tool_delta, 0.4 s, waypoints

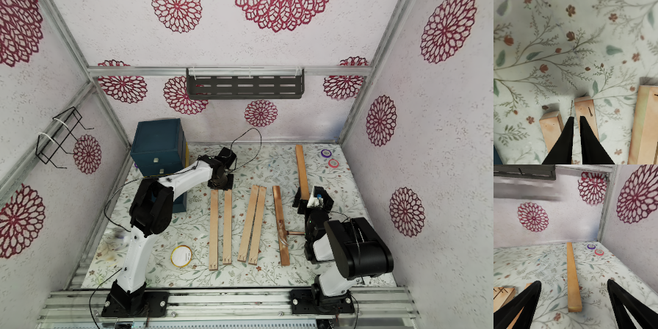R 254 729 464, 16 7 98, 99 -1 -16, 94. L -99 820 552, 7 95 31, 99 -3 -14, 8. Camera 872, 0 77 64, 100 0 0

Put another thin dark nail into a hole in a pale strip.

R500500500500500500501 L492489503506497498499
